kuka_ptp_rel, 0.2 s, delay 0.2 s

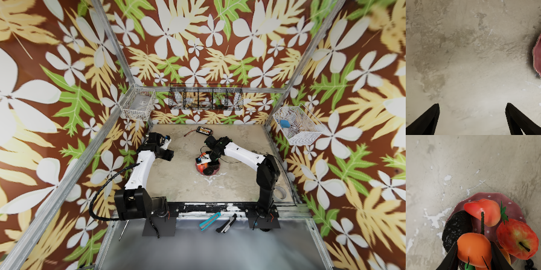R joints 45 110 92 -58 -18 -64, 260 29 115, -5 38 -93, 94 33 9, 37. L joints 5 75 64 -55 10 19, 304 303 164, 40 -13 -91, -30 -95 0, 78. Camera -114 60 885, 63 0 -77, 0 -100 0

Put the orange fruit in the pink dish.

R: PTP_REL {A1 -0.09, A2 0.12, A3 -0.09, A4 0.16, A5 -0.14, A6 0.09}
R: GRIP(0.0)
L: GRIP(78.3)
